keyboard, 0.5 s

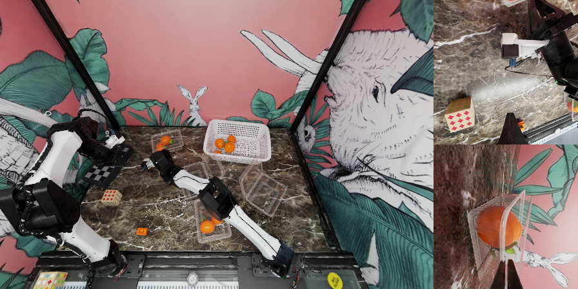R -275 738 555, -30 31 90, -14 -95 28, 2. L -391 611 391, 33 93 14, 95 -32 -6, 0. Camera 798, 1 77 64, 100 -1 0

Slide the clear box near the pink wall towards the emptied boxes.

R> d9 f11 s6 i3 j1 z24
